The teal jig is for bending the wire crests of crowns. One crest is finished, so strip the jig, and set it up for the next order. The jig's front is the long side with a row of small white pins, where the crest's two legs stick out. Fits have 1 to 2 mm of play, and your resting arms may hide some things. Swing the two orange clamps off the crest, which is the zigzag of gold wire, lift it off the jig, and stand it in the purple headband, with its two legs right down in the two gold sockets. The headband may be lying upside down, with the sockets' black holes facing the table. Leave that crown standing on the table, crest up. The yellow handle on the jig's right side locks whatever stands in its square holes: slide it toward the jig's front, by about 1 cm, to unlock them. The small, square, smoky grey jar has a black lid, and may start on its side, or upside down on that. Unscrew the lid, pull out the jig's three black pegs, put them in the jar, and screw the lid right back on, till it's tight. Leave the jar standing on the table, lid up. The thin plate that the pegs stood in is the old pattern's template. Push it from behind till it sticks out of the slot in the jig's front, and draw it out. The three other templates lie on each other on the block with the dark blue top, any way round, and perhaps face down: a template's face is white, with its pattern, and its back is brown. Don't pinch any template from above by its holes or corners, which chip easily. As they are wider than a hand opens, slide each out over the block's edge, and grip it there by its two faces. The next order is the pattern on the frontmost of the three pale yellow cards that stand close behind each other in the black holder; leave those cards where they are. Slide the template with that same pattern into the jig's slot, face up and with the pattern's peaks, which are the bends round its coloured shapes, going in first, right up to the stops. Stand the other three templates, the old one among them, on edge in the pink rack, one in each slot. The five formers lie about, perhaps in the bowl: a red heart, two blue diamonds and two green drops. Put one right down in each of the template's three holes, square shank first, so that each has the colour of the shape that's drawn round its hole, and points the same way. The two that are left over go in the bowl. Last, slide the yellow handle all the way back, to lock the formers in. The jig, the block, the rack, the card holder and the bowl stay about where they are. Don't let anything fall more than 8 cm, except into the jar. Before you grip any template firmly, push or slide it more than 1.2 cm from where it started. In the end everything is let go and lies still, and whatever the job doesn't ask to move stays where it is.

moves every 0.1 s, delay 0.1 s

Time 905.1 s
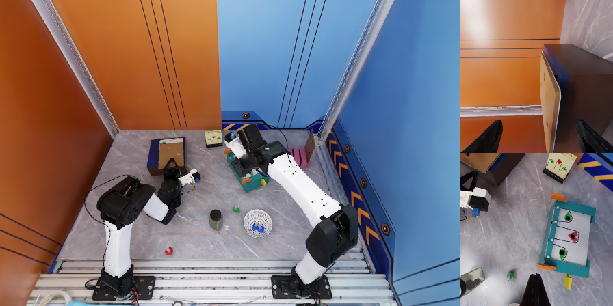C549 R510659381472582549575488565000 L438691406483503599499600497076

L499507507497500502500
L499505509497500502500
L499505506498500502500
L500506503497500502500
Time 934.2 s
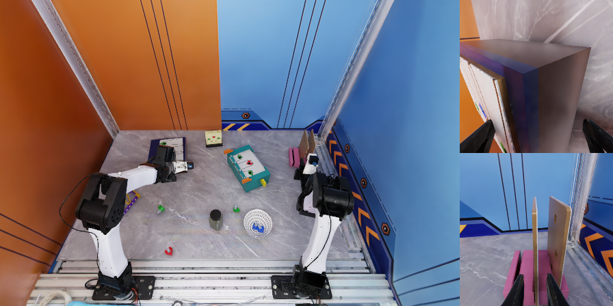C549 R589690414512501599599498488023 L431703413490571570505570429091

R499491499 L500507496
R499496499 L500507496
R498501499 L500507496
R498504500 L500506496
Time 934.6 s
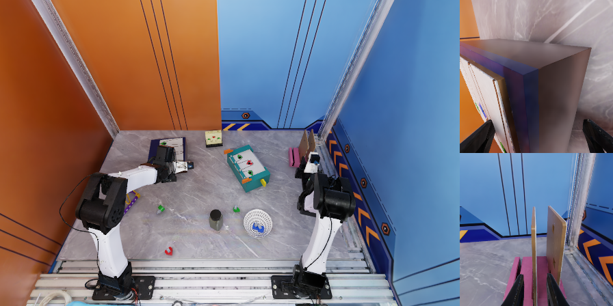C549 R590686413512499599599498488023 L431703413489571570505570429091

R499504500 L500506496
R499503501 L500506496
L500506496
L500506496
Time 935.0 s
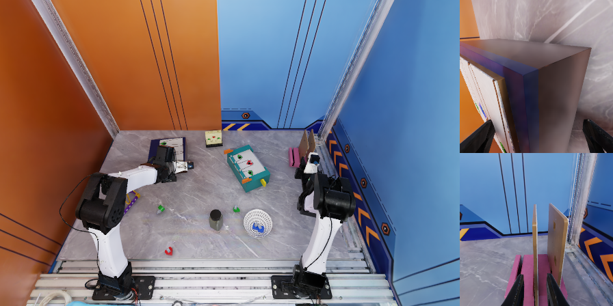C549 R589687413512500599599498488023 L431703413489571570505570429091

L500505497
L500506496
L500505497
L500505497
L500505497
L500505497
L500505492
L500504488499500500500
L501504482
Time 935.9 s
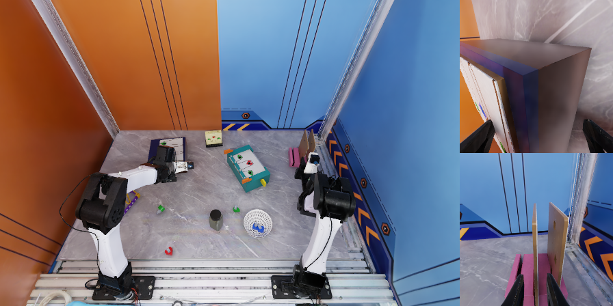C549 R589687413512501599599499488023 L431703413489570571505571430092

L501503477
L502502473495501501500
L502502471494501501500
L501503471494501501500
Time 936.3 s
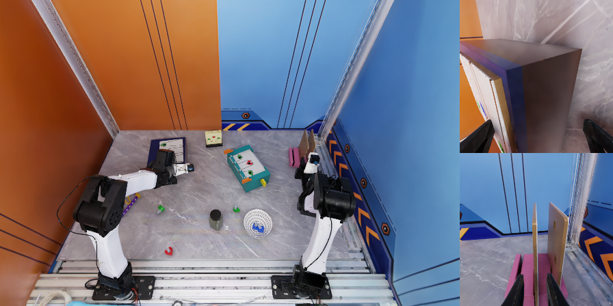C549 R589687413512501599599499488023 L432704410489568572506573432092

L501503470494501501500
L501501479496501501500
L501498487498501500500
L502492495501501499500
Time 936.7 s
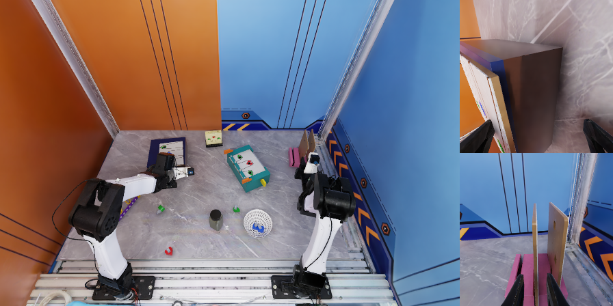C549 R589687413512501599599499488023 L432704406490568572505573432092

L503486499503501499500
L503484497
L502484495500501499500
L501477493499501500500
L501471492498501500500
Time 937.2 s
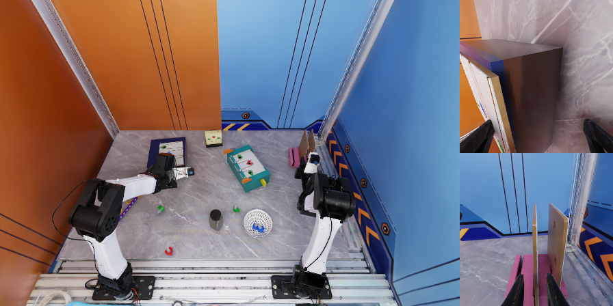C549 R589687413512500599599499488023 L432704405490569572505573432092

L501463493
L501456497
L501457501503500499500
L501458506506500498500
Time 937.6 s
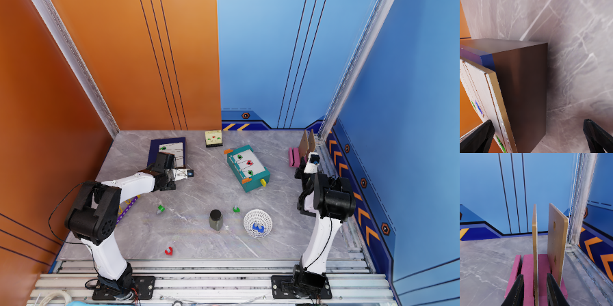C549 R589687413512500599599499488023 L432703401489575565503566425092

L502459510509500498500
L502459512510500497500
L502459512511499497500
L502459512511499497500
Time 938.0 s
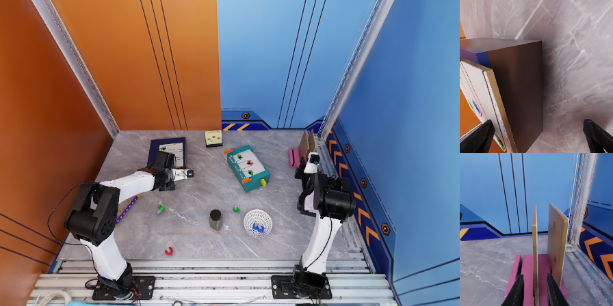C549 R589687413512500599599499488023 L432703400489577563503564423092

L502460514512499497500
L503464516512499497500
L502474513510499498500
L501487509506499499500
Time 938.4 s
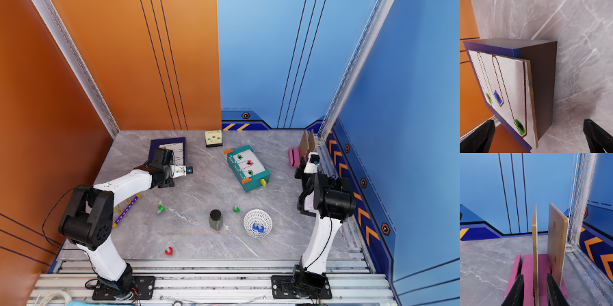C549 R589687413512500599599499488023 L433694402490572569504569428092

L500496505503500499500
L500498504
L500499503
hold
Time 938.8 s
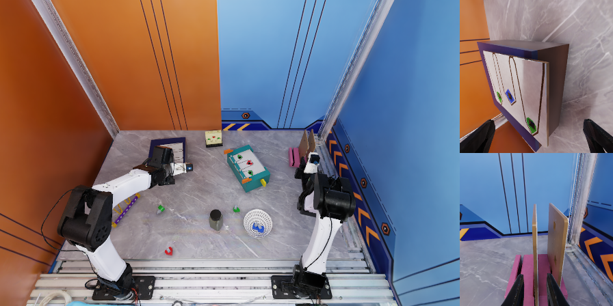C549 R589687413512500599599499488023 L433693403491570571505571430092

hold
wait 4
L502494492503500500500
L504486484506499500500
L505479485513500499500
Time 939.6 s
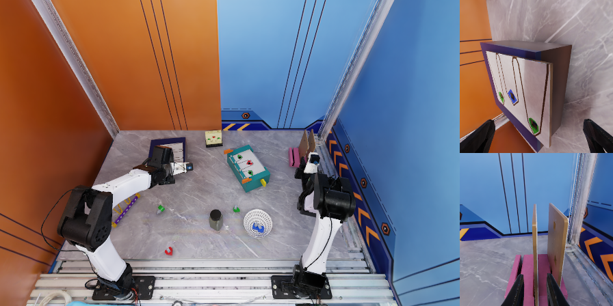C549 R589687413512500599599499488023 L434691403492569572505573431092

L507475489518502498500
L504483496521502499500
L501491499523503500500
L500495500523503501500
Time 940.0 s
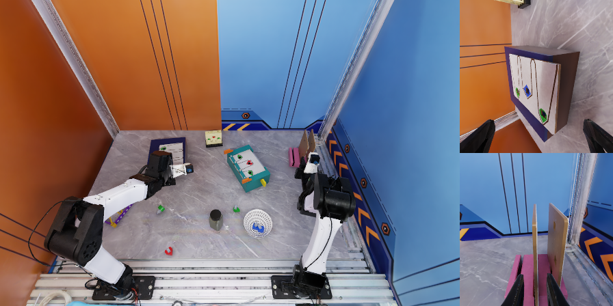C549 R589687413512500599599499488023 L436687399496554584505584446092

L501492500524504501500
L500487503525503501492
L499487503525503501492
L498491502523503501492
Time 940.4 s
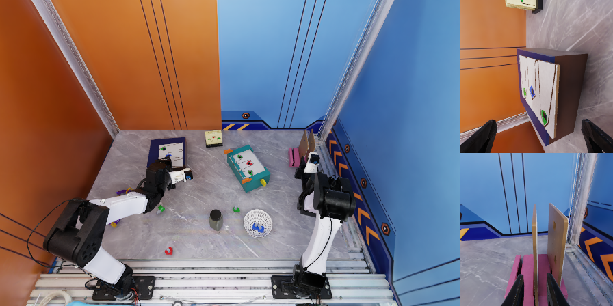C549 R589687413512500599599499488023 L436686399499537593503593463085

L498497500520503501500
L499502498517503502500
L499503498516503502500
L498506497514502502500
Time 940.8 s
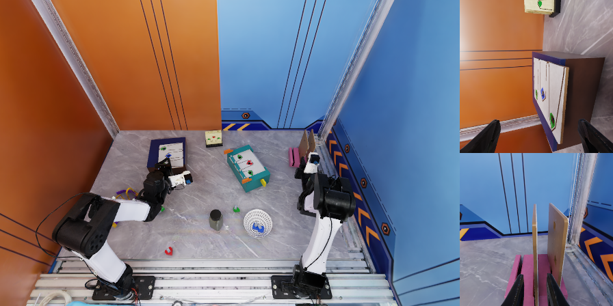C549 R589687413512500599599499488023 L436687400501522598501598478081

L497507497512502502500
L497506496509502501500
L497505496507502501500
L497507496505501501500
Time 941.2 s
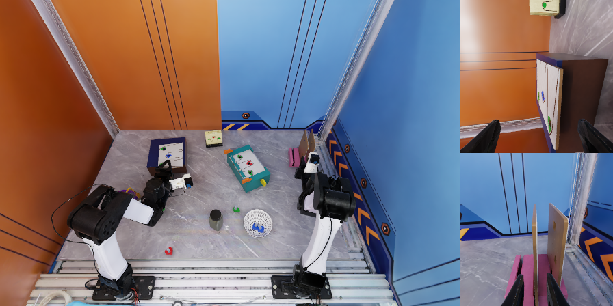C549 R589687413512500599599499488023 L436688400503513599500599487081

L497511495503501502500
L496516494
L496515494
L496512495
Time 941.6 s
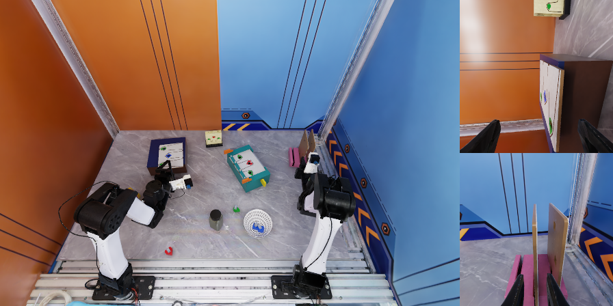C549 R589687413512500599599499488023 L436690400503509600500600491081

L497510495
L497510494
L497512494
L497512494
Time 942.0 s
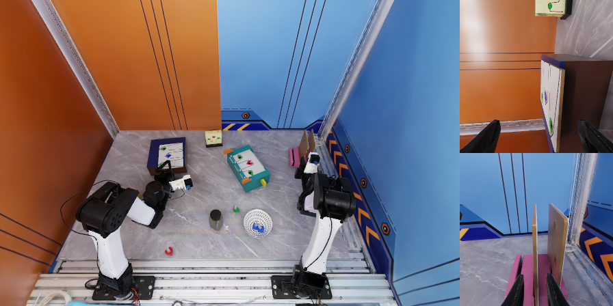C549 R589687413512500599599499488023 L436690400503509600499600491081

L497511496
L498506498
L499502499
hold
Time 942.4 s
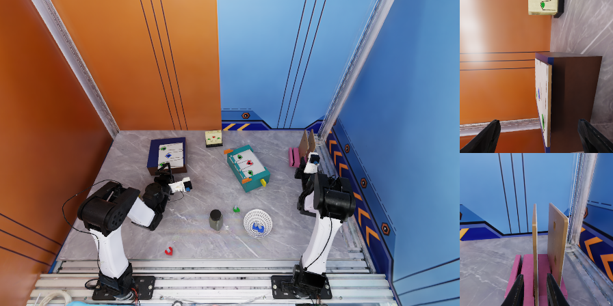C549 R589687413512500599599499488023 L435692399503510599498599490081

hold
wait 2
L500501507
L500502513499501500500
L500501517
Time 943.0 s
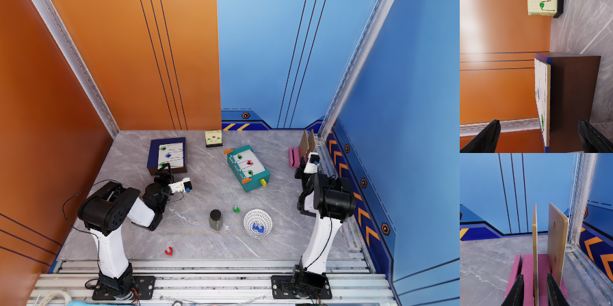C549 R589687413512500599599499488023 L434693400503511599498599490081

L500498519
L501498516
L501500514
L501501511
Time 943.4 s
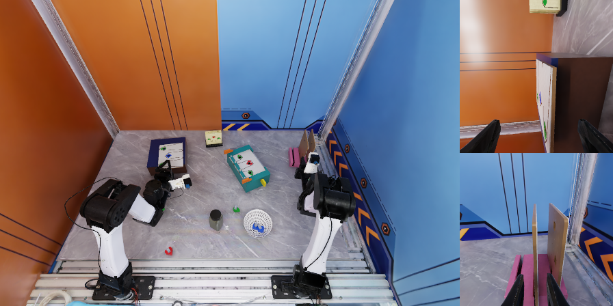C549 R589687413512500599599499488023 L434692404504509599499600491081

L500501511
L500501511
L499500513500500500500
L500500511
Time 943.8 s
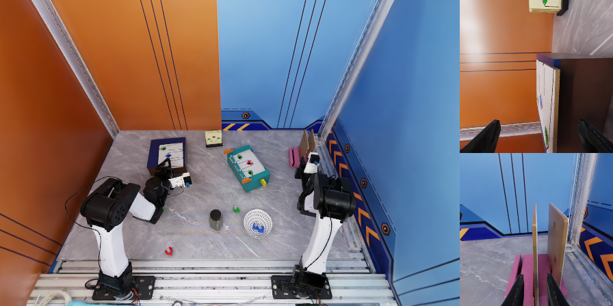C549 R589687413512500599599499488023 L434692406504509599499600491081

L501500508
L501498505
L501496505
L501496505
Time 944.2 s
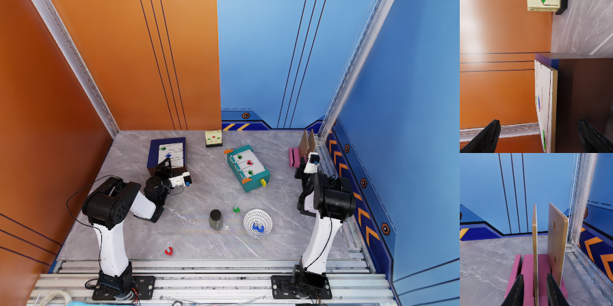C549 R589687413512500599599499488023 L434693407504510599498599490081

L501496505
L501497504
L500500502
hold
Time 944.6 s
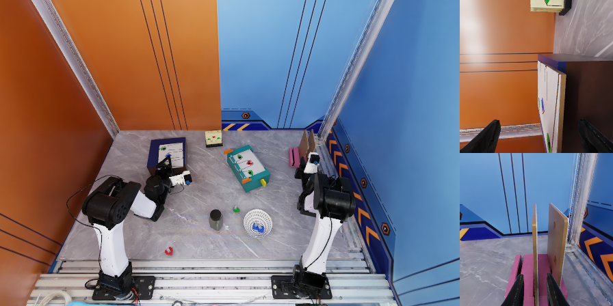C549 R589687413512500599599499488023 L434692408504509600499600491081

L500501501499500501492
L500500501499500501492
L500499500500500500484
L500499500500500500484
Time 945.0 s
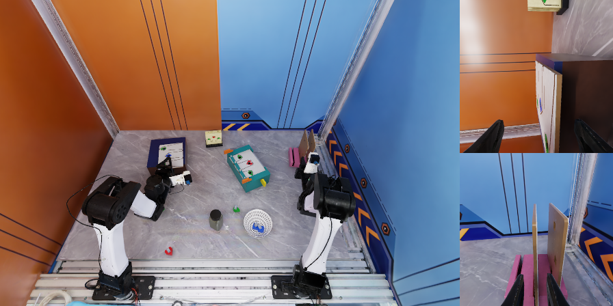C549 R589687413512500599599499488023 L434693408504511599498599490068

L500498500501500500484
L500498500501500500484
L500498500501500500484
L500498500501500500484
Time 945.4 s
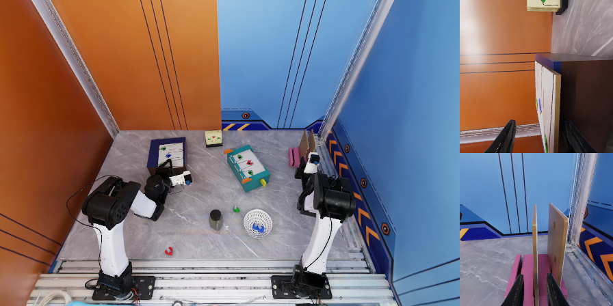C549 R589687413512500599599499488023 L434693408504511599498599490039

L500498500501500500484
L500498500501500500484
L500498500501500499484
L500498500501500499485
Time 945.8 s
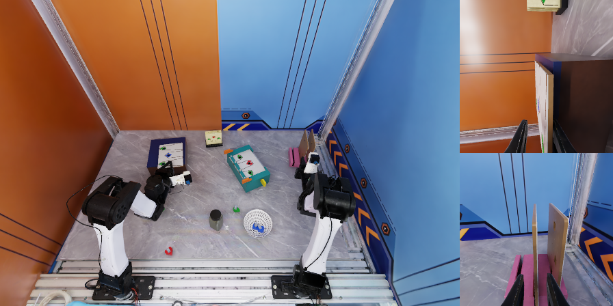C549 R589687413512500599599499488023 L434693408504511599498599490018

L500498500501500499488
L500498500501500499491
L500498500501500499494
L500500499499500500495
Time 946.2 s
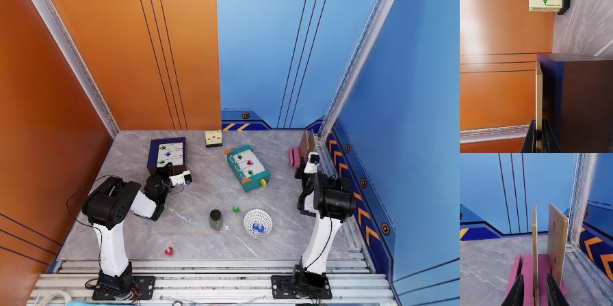C549 R589687413512500599599499488023 L434692408504510599498600490005

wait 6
R494503498494497505500 L500499498498499500496
R489507496488494510500 L501497496496499501496
R485500494486493514500 L502490491497500500496
R482488491487492515500 L504484486
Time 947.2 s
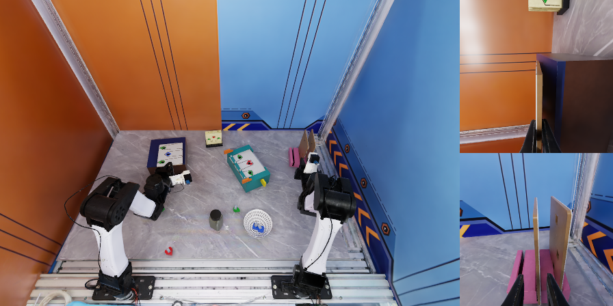C549 R588687413508508599600505492023 L434691407504513599498599487005

R481484488487492515500 L512475484502504497496
R480489486485492516500 L523466485506508495496
R483500488486493513500 L522472490507508495496
R483503488485493514500 L528475495507510495496
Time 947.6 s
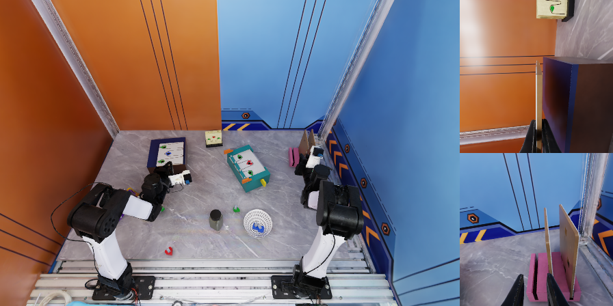C549 R584679411502514599599514496023 L438683403509510599500600490005

R482501488485493514500 L534477498507512494496
R481492488486493515500 L540472499508514493496
R480477489489492515500 L545465502511516492496
R478471489490491516500 L546460504512516491496
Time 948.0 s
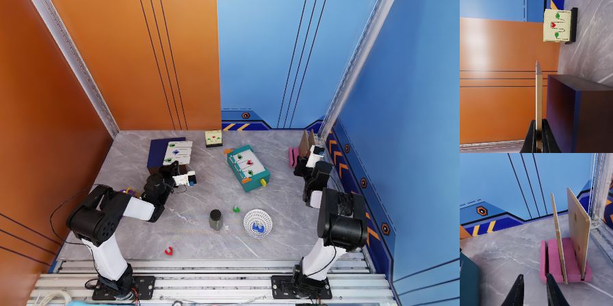C549 R580677409493526596596527500023 L449680403523506597504600493005

R477472487489491516500 L546460504512516491496
R477471485488491517533 L547462503512517491496
R477470484488491517533 L547464502512517491496
R477469484488491517517 L546467502511516491496
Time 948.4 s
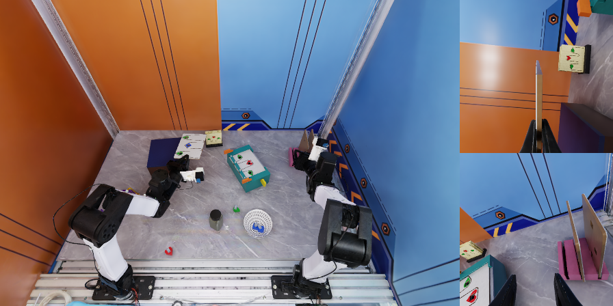C549 R576667407483530594592538504055 L461671404536498593510600499005

R477467483488491517500 L547469501511517491496
R476466482487490518500 L547468501511517491496
R476467481487490518500 L546468501511516491496
R475466480487490518500 L546468500511516491496
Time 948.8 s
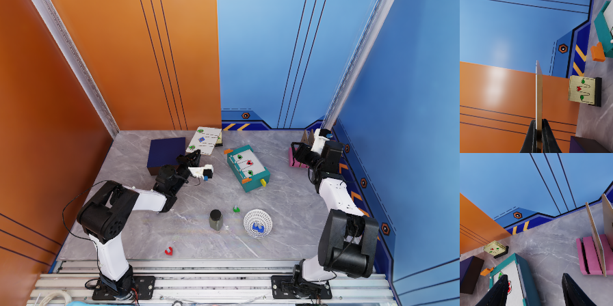C549 R571655406472534590585552507055 L474664405550489586517599503005

R474466479487490518500 L546468499511517491496
R475466478488490517500 L545470499510517491496
R475464477488490518500 L545470499510517491496
R474463476488490518500 L545471499510517491496
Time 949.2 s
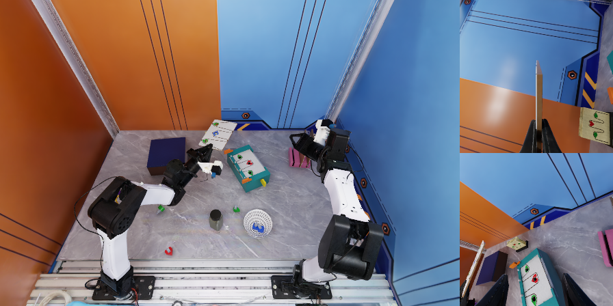C549 R565644404460536584576564509055 L488657406561480576524597506005

R475463477488490518500 L544472498509516491496
R477462480489491516500 L544473498509516491496
R478464482490491515500 L544473497509516491496
R480468486490491514500 L543475498508515492496
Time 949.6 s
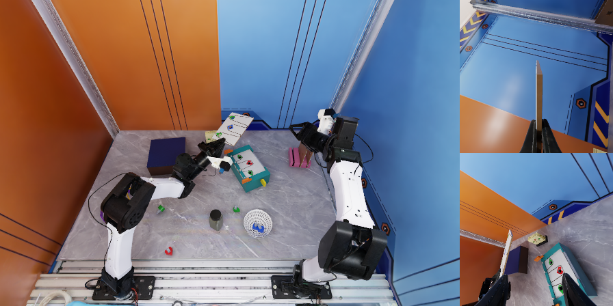C549 R561628401450533580567574512055 L501649407571470564533594508005

R482473490491492512500 L542476498508515492496
R484474493492493511500 L543477499508515492496
R486478493494494509500 L539482500506514493496
R482490497494494507500 L539484500506513494496
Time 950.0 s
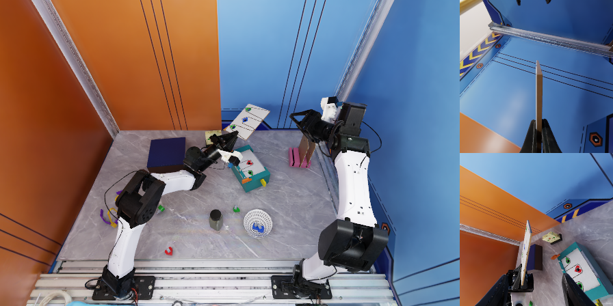C549 R558617401444530577560579513055 L514640408576459550542590510005

R479501499493494506500 L537486500505513495496
R480508500493495505500 L532491501504510496496
R487507498494497504500 L528495501503509496496
R493503495496498503500 L525498501502507497496
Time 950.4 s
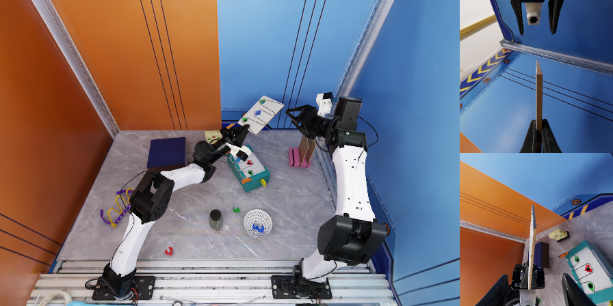C549 R554617403440530574557582512055 L524633408579451537549587512005

R495501494497498502500 L523499502501506498496
R495501494497498501500 L521501502500505498496
R495501494497498501500 L516503502500504499496
R495501494497498501500 L514505502500503499496
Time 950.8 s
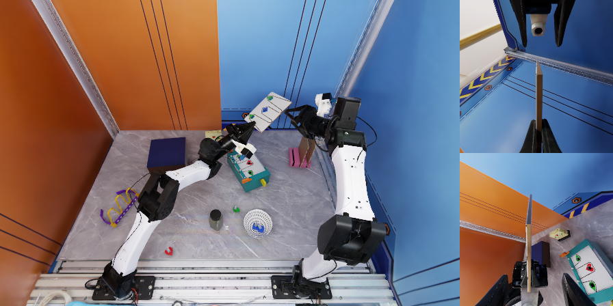C549 R554617403440531574556582512055 L528630408579448532551585512005

R495501495498498501500 L513506502500503499496
R496500495 L513505502
R497499496 L514504501500502498496
R498499497 L514504501500502498496
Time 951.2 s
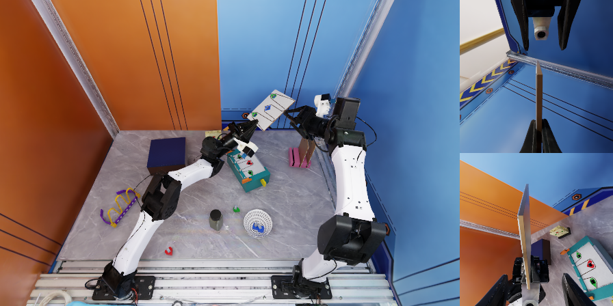C549 R553618402439532572555583510055 L531628409579446529553584512005

R499498498 L513505501500502498496
R499498499 L510508502
R500498499 L508510502
R500498499 L507510502
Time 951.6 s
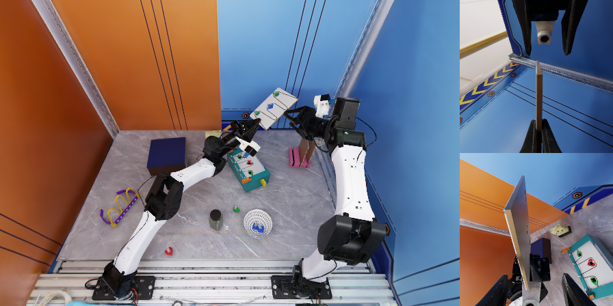C549 R552618402438532572555583511055 L532627408579444527554583512005

R500498499 L506510502
R500498499 L506509502
L504506502
R500498499 L501501501
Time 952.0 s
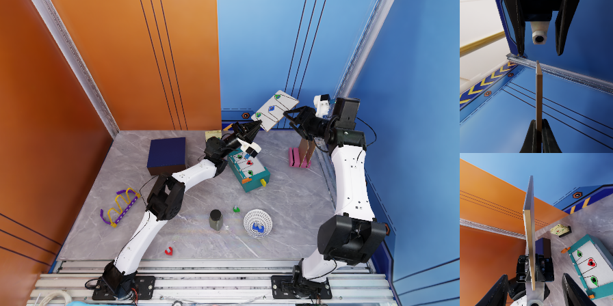C549 R552618402438532572555583511055 L534631409580446527554584510005

R500498499 L499497501
R500498499 L498496501
L498496501
L498497501
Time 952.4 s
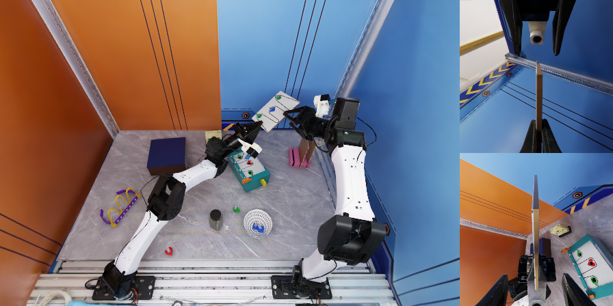C549 R552618402438532572555583511055 L534630409579445527554584511005

hold
hold
hold
hold
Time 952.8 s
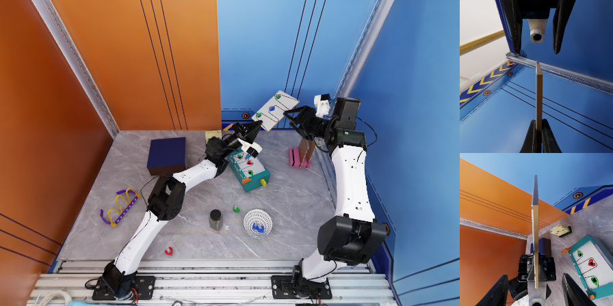C549 R551617401438531572555583512055 L534630409579445528554583511005

hold
R497502507
R494503512
R493504516500501500500
R496506518
R499509520498503500500
R500511520497504500500
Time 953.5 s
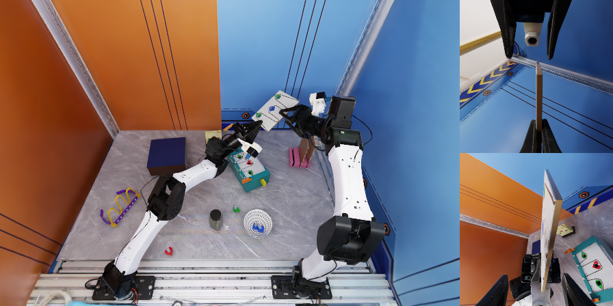C549 R548617403437530571555582514055 L534630409579445528554583511005

R501510517497504500500
R501509516498503500500
R501509516498503500500
R500510517498503501500
